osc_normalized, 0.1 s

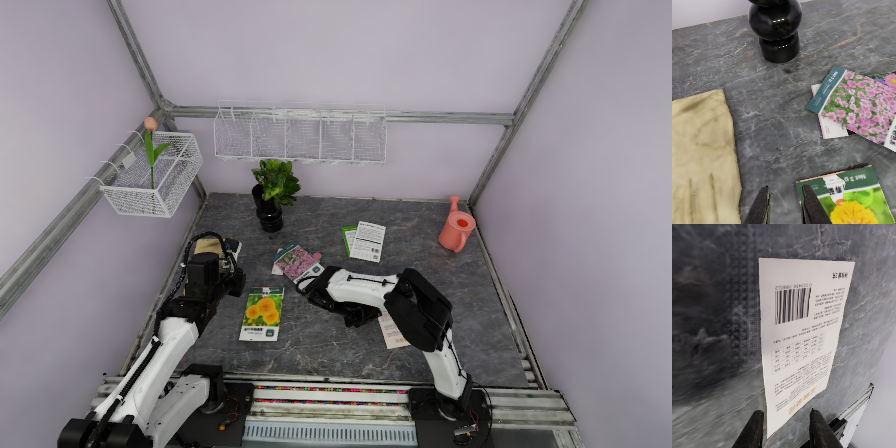R 214 -121 55, 14 -64 -76, 19 -73 65, 29. L 296 281 155, 79 -6 -60, -18 -97 -14, 17. Camera -127 2 867, 65 0 -76, 2 -100 2

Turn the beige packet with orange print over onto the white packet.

[-0.001, -0.022, -0.053, 0.000, 0.002, -0.012, 0.36, 0.000, 0.000, 0.000, 0.000, 0.000, 0.000, 0.61]
